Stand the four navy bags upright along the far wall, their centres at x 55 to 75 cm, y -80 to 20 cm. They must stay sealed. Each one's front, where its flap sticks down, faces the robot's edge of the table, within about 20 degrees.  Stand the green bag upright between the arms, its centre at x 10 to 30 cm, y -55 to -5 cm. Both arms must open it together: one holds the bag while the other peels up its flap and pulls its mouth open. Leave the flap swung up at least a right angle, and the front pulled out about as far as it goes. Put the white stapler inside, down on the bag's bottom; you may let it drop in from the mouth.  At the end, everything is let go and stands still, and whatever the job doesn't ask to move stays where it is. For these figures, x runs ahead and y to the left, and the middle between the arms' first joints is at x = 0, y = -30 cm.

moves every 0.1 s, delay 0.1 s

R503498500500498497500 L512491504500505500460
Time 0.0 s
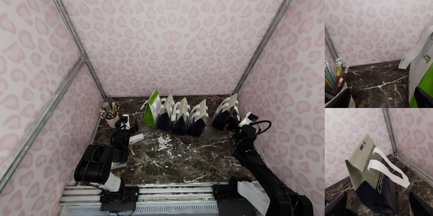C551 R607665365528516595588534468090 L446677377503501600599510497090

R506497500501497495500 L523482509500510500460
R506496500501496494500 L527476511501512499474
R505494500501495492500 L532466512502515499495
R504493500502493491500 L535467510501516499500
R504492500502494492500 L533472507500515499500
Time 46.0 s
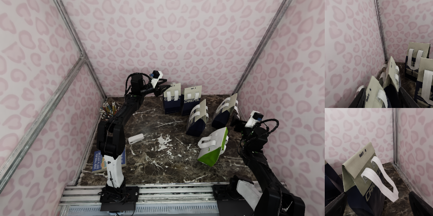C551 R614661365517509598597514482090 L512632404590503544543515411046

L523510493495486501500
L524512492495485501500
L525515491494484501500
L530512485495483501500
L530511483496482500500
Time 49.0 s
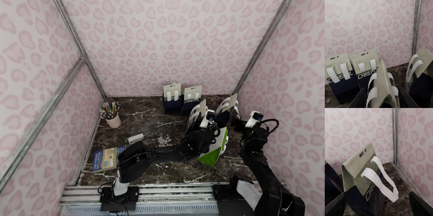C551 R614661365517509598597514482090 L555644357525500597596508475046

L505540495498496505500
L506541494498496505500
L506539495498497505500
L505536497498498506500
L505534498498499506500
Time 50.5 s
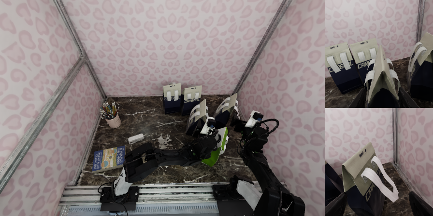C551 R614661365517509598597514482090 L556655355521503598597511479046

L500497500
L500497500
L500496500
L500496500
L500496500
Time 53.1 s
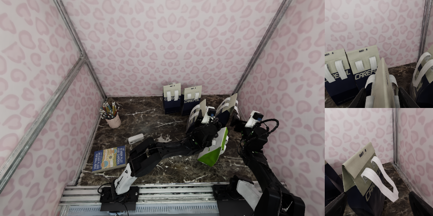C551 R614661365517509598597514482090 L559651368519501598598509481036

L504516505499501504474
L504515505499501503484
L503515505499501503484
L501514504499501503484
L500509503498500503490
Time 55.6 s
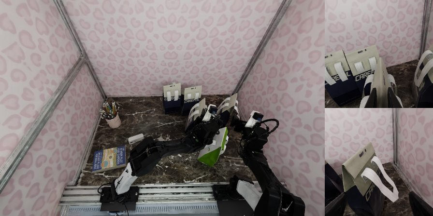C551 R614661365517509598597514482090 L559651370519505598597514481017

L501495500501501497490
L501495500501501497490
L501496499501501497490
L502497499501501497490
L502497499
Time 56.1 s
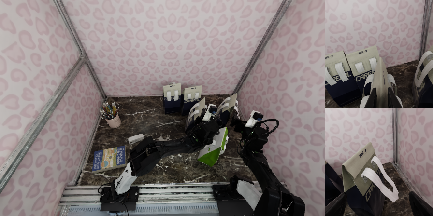C551 R614661365517509598597514482090 L559650370519504598597513481017

L501499500
hold
hold
hold
hold
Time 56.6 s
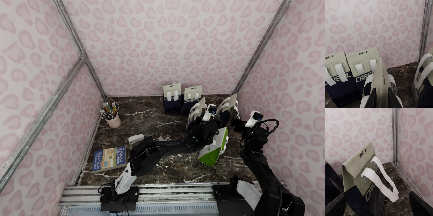C551 R614661365517509598597514482090 L559649370519503598597511481017

L489498502500502500490
L478495504
L467491506500504500490
L461485510501504498490
L458485511501505498490
L460488510501506498490
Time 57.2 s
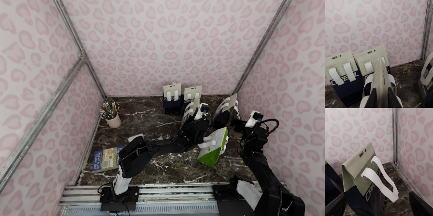C551 R614661365517509598597514482090 L548648371522504598597512478017

L475493506501506499490
L477495506500507500490
L475497507500508500490
L474499506500508501490
L468496509500508500490
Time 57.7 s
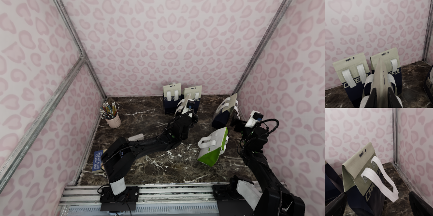C551 R614661365517509598597514482090 L533644374527504596596511473017

L469495509500509500490
L470497508500510500490
L469499509500511501490
L470501509499513501490
L478504507499512502490
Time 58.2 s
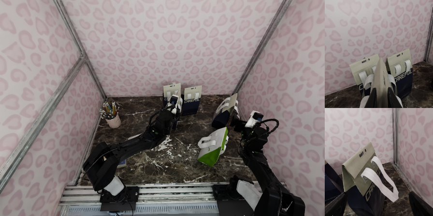C551 R614661365517509598597514482090 L516641378534502594594509466017

L478504508499513502490
L478506509498514502490
L474508511498516503490
L471507513498516502490
L476508512498518502490
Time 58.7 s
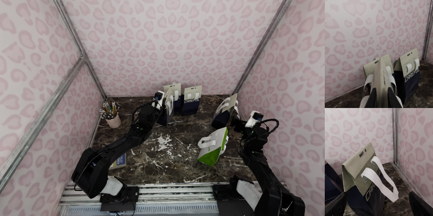C551 R614661365517509598597514482090 L500640384543501590590509457017

L480508511498520502490
L482509512498521502490
L482508515498522502490
L483508520498524502490
L483507526498526502490
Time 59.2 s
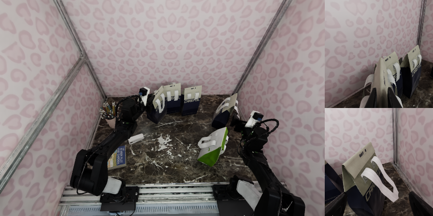C551 R614661365517509598597514482090 L485640390557502582582508443017

L493506517499521501490
L495507516499521501490
L494507517499521501490
L492505524499522501490
L487508526498520501490
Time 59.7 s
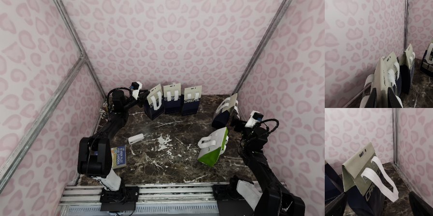C551 R614661365517509598597514482090 L478640398574501567567508426017

L491512522497519501490
L495514520497519501490
L496515519497518501490
L495515520496516501490
L495516519496515500490
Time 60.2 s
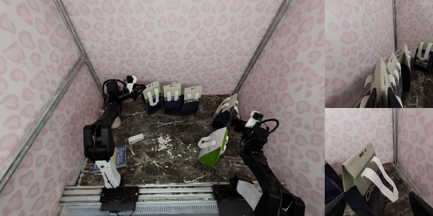C551 R614661365517509598597514482090 L473639407586500551551510414017

L495517519495514500490
L496519518495513500490
L495521519494512500490
L496522518494511500490
L496523518494510500490
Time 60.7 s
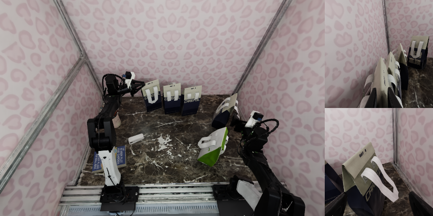C551 R614661365517509598597514482090 L472639415593500536536512407017

L496525517494510500490
L496526517494509500490
L496529516494509500490
L496531514493507500490
L497530512493506500490
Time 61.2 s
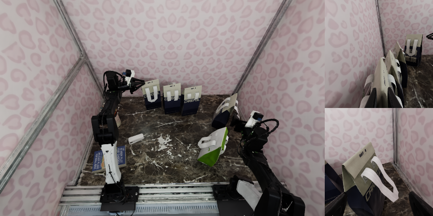C551 R614661365517509598597514482090 L471642419596501527527513405017

L497530510493505499490
L496528508494503499490
L496528507494503499490
L496527508495502499490
L496528508495502500490
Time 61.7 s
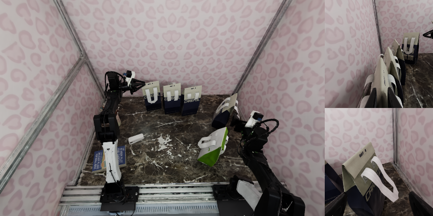C551 R614661365517509598597514482090 L471646421597501523523511403017

L496526508495501500490
L496522507495501500490
L497520506495501499540
L497519506495501499540
L497519506495501499540
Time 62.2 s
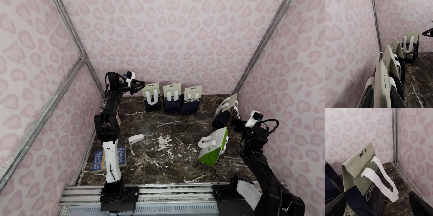C551 R614661365517509598597514482090 L471647421598501522522512403039

L496521506494501499514
L497519506494500499509
L497513504496500499500
L499504501
hold
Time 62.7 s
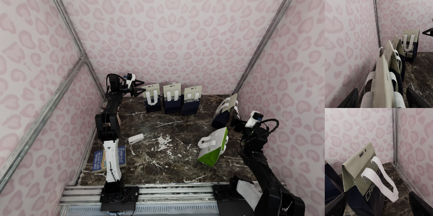C551 R614661365517509598597514482090 L470653423598501522521507403068

hold
hold
hold
hold
hold
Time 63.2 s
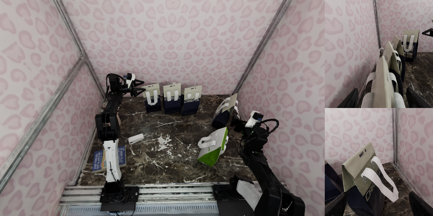C551 R614661365517509598597514482090 L470652423598501521521508403068

hold
hold
hold
hold
hold
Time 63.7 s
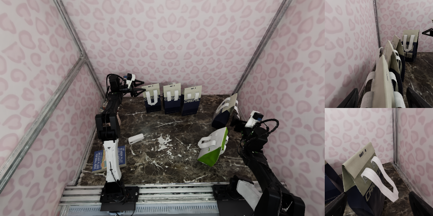C551 R614661365517509598597514482090 L470653423598501521521507403068

hold
L495490496500498500500
L490481492500497500500
L480473490500494501500
L471460488503491501500
L477453481504491502500
L488455475503492502500
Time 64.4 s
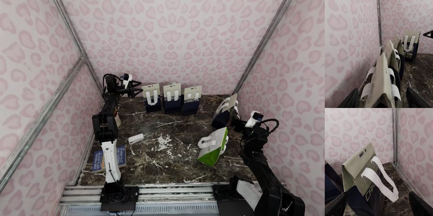C551 R614661365517509598597514482090 L463649420596502527527503404068

L511468472502497502500
L526481472501501502500
L537491472501504503500
L531495480501503502500
L530496479501503502500
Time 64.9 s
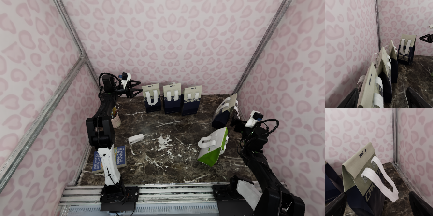C551 R614661365517509598597514482090 L470644409597504525525503403068

L529494476502503502500
L533493473503504502500
L526489478504503502500
L529490476504504502479
L529493475504504502479
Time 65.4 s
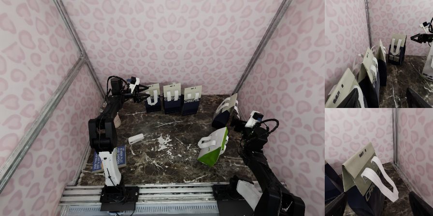C551 R614661365517509598597514482090 L482646401598505518518501402059

L533496471503505502487
L526494478503503502500
L526493477504503501500
L527495475504503501500
L532496471504504501500
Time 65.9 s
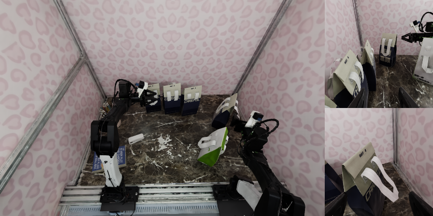C551 R614661365517509598597514482090 L492649391599506511511499401047

L525492479505503501500
L526490478505503501500
L525492476505502500500
L529496471504503500500
L524493478504502500500
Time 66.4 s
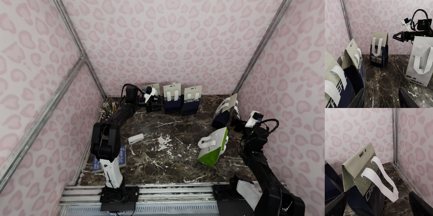C551 R614661365517509598597514482090 L502652382600507504504498400047

L525491478505502500500
L525492476505502499500
L529495471504503499500
L524492478504502499500
L524492478505501499500
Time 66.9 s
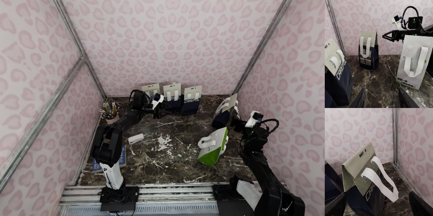C551 R614661365517509598597514482090 L515655370600508496496497400047

L523492476505501498500
L527495471504501498500
L522492478505501498500
L523491478505501498500
L523492477505500497500
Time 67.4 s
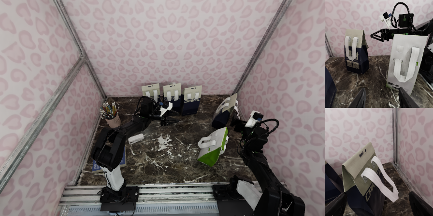C551 R614661365517509598597514482090 L524658360599508491491496400047

L526495472504500497500
L522493477504500497500
L522491478505500497500
L522490478505499496500
L525493472504499496500
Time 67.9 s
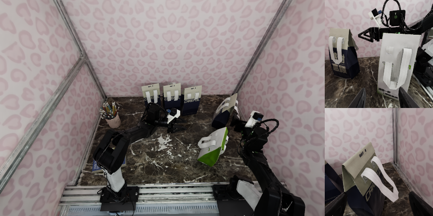C551 R614661365517509598597514482090 L533662349599507486487496401047

L520492477504499496500
L520492478504499496500
L521491478504498495500
L523493474504498495500
L520492478504498495500
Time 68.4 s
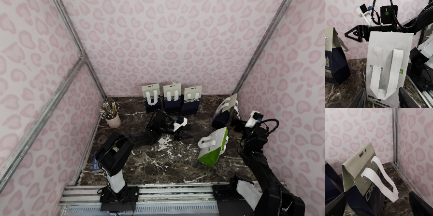C551 R614661365517509598597514482090 L541665338598507483483495402047

L518491483503497495500
L515491489503496495500
L514493490503496495500
L513495491502497496500
L511496493502497496500
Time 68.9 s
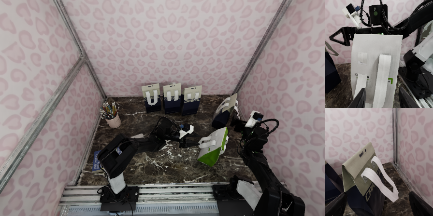C551 R614661365517509598597514482090 L548665328598504481481497402047

L510497496501497497500
L509500497501497498500
L509501497501497498500
L508502497
L508502497
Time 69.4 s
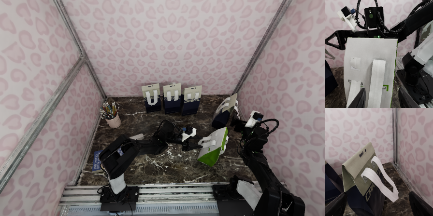C551 R614661365517509598597514482090 L551665325598502481481498402047

L507501499
L505500501
L504500502
L503501503
L503501503
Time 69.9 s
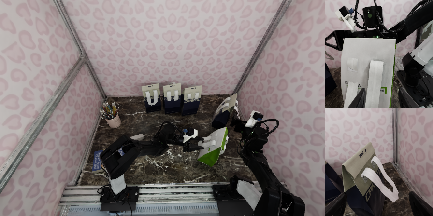C551 R614661365517509598597514482090 L552665324598501482482499402047

L503501502
L503501502
L502499501
hold
hold
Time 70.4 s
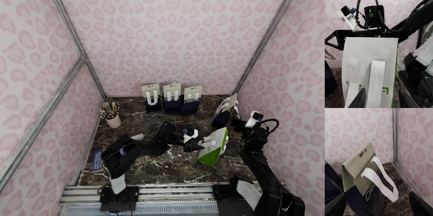C551 R614661365517509598597514482090 L552666324599501484484499401047

hold
hold
L509503501499502500500
L517507503
L523506502
L523499501
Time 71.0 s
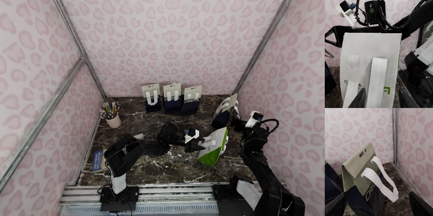C551 R614661365517509598597514482090 L555669325599502483483497401047

L520492500502500498500
L518490501502500498500
L512493502
L508496503
L504497504501499500483
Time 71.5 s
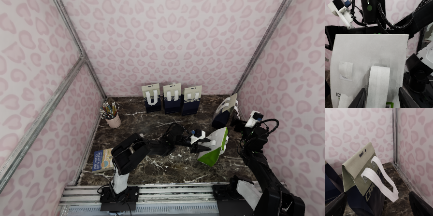C551 R614661365517509598597514482090 L562669324598501482482498402047

L503497504501499500483
L503496503501500499490
L503496502
L502497502
L501498501
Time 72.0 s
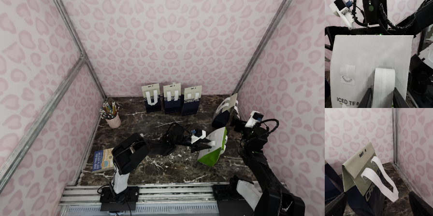C551 R614661365517509598597514482090 L562668324598501482482498402030

L500499500500500500471
L500499500500500501471
L499498499498500502477
L498495499498501502478
L498490499498501502478
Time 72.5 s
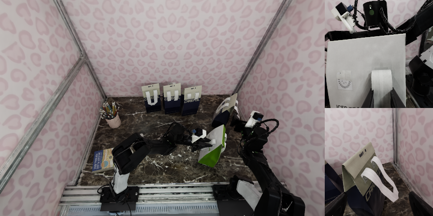C551 R614661365517509598597514482090 L563667325599500483483501401023

L498486499
L497486498
L496487497
L496487497
L496488498
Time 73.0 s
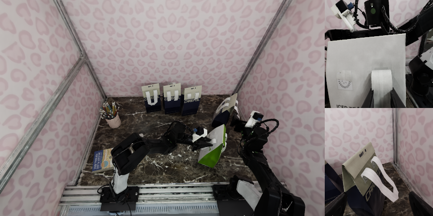C551 R614661365517509598597514482090 L563666325598502483483498401023

L496488498
L496488498
L497488497
L498489497
L498491498502500498490
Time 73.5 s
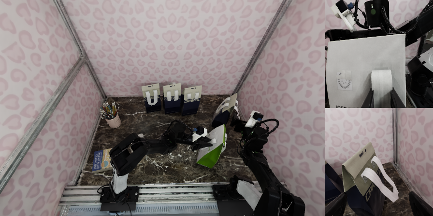C551 R614661365517509598597514482090 L563665325598503483483497402023

L499494499
L500497500
hold
hold
hold
R486501497500493500460 L485497499
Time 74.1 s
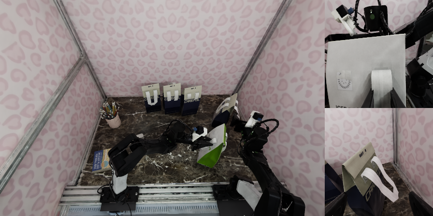C551 R614661365517509598597514482090 L563663325598502482483498402023

R472501493501487500460 L471494498502499499490
R470502492501486499460 L470493496
R463506490500482499460 L465492498503498498490
R459509489499480499460 L463495498503498499490
R464510490499482499478 L467502497502498500490
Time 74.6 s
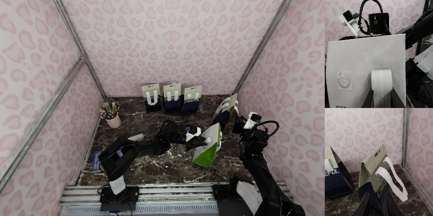C551 R607659362505505600599514494013 L553660324599501484484499401023

R461509488499480499500 L466500497503498499490
R459509487499479499500 L463502495503497500490
R463510488499481499500 L468504495503497500490
R461510486499480499500 L466502495503496500490
R459509484499479499500 L464504495503496500490
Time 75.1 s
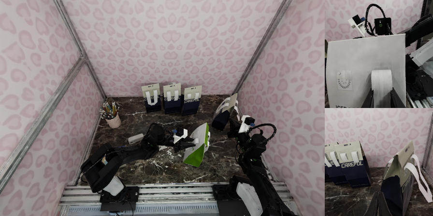C551 R594659358483502598598512517000 L539658322599500489489502401023

R464509486499482499500 L469507495501497501490
R462509483499480499500 L468508494502496501490
R461510480499479498500 L466510493501495501490
R467510483498482498500 L471513494500496502490
R465509480499481498500 L473517494500496502490
